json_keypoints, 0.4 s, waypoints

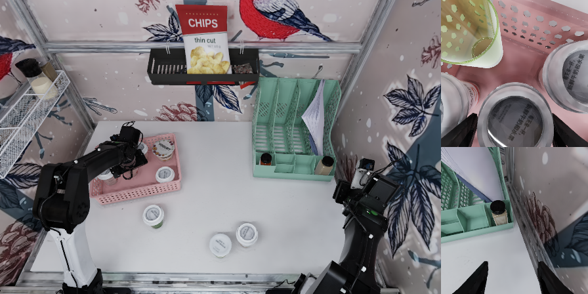R 301 -478 187, 77 -24 -59, -30 -95 -1, 54. L 460 306 63, 38 29 -88, 57 -82 -3, 80. Camera -110 -65 877, 64 0 -77, 1 -100 0
{"right": {"points": [208.4, -449.3, 257.2, 312.1, -442.9, 186.7, 289.8, -513.4, 186.3]}, "left": {"points": [414.4, 271.0, 168.2, 488.6, 265.0, 61.7, 432.1, 347.1, 64.4]}}

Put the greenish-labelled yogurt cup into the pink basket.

{"right": {"points": [208.5, -449.0, 257.0, 312.3, -442.5, 186.5, 289.9, -513.3, 186.1]}, "left": {"points": [403.3, 259.9, 240.4, 478.5, 252.1, 134.8, 425.5, 336.1, 137.6]}}
